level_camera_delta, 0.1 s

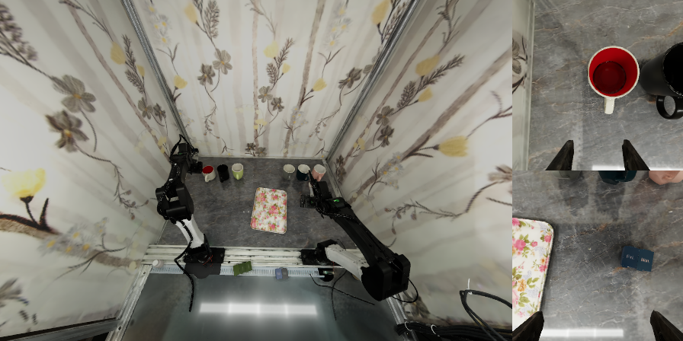R 315 727 403, 2 83 55, 100 -1 -2, 93. L -360 700 600, -2 87 48, 100 2 0, 39. Camera 877, 1 76 65, 100 -2 0

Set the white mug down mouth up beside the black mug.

L512505442502502499502
